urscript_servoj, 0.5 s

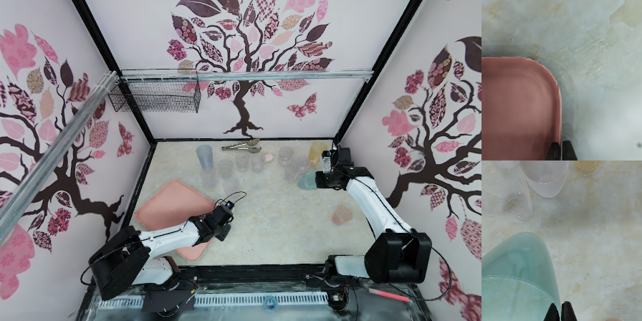R joints -1 79 64 -47 1 -1, 336 -312 170, 48 -1 -88, -1 -100 1, 4. L joints -51 77 29 -17 -10 -12, 203 120 28, 42 -20 -89, -55 -83 -7, 4. Camera -115 40 887, 62 -1 -78, -2 -100 -1
servoj([-0.0141, 1.3745, 1.1199, -0.8181, 0.0129, -0.0145]) # right
rq_move(244) # right
servoj([-0.8874, 1.3395, 0.5122, -0.2899, -0.1669, -0.2083]) # left
rq_move(245) # left

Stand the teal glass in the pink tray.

rq_move(255) # right
servoj([-1.1091, 1.7780, 0.9980, -0.4360, -0.4704, -0.9210]) # left
rq_move(255) # left
